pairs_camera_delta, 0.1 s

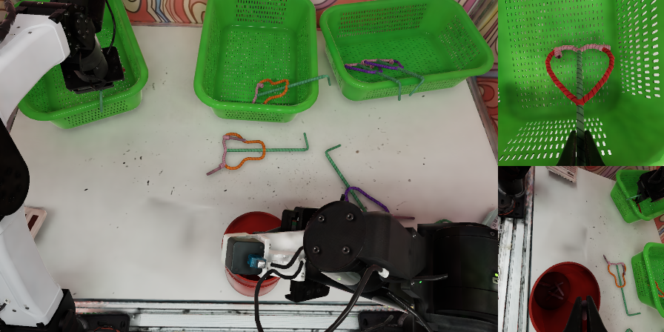R 18 96 464, -67 -4 74, 11 -99 5, 4. L -306 -171 733, -19 11 98, 94 -26 21, 7. Camera 690, 3 -45 -89

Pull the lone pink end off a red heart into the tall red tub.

R: position x=+0 y=+0 z=+0 rotation rx=+0.0 ry=+0.0 rz=-0.1 grip=-3 | L: position x=-1 y=+5 z=+2 rotation rx=-1.2 ry=-0.6 rz=-0.1 grip=-3
